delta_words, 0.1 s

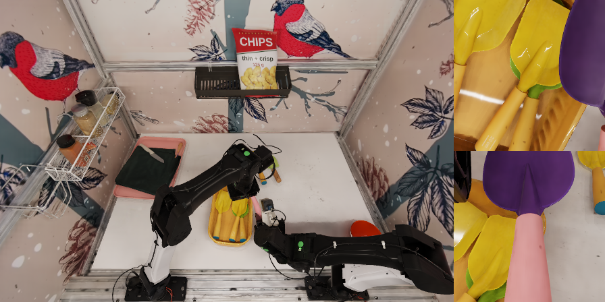R 117 749 338, -23 48 85, 97 1 26, 21. L 46 707 392, -3 100 9, 96 0 27, 32. Camera 874, 0 76 65, 100 1 0

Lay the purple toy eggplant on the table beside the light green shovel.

R right 47 down 9 away 43 tipnear 1 cw 1 tipright 1 close 21 L left 31 down 2 near 37 tipaway 3 cw 8 tipleft 7 open 1
